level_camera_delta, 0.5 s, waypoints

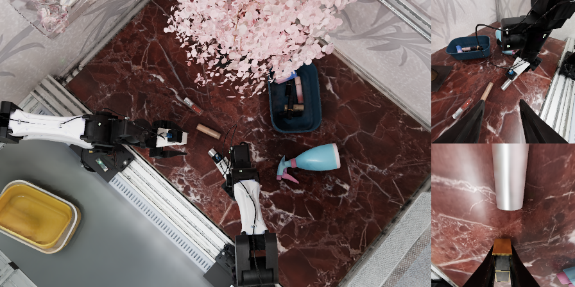R 82 1322 73, 0 100 0, 75 0 66, 21. L -87 1162 184, 85 53 -5, -7 2 -100, 56. Camera 1336, 1 99 16, 100 -1 0

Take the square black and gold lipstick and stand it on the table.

R500500500500500500479 L498492494498503498501
